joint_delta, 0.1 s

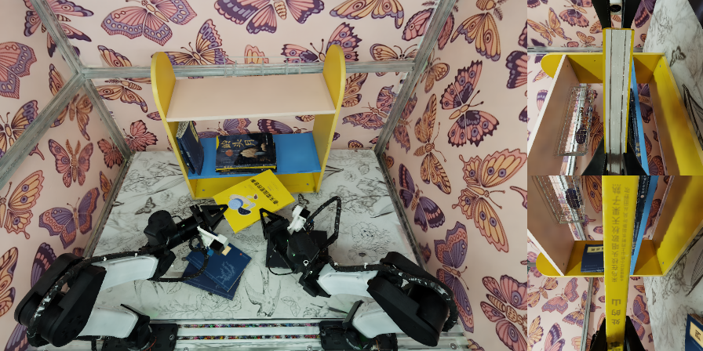R joints 49 80 21 59 18 89, 289 -47 199, 85 52 0, 0 0 -100, 12. L joints -24 81 23 58 33 92, 303 70 201, 55 -84 -1, 1 1 -100, 12. Camera -130 -55 882, 64 0 -77, -1 -100 -1

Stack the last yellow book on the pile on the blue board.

R500502500503500500488 L500500500500500500488
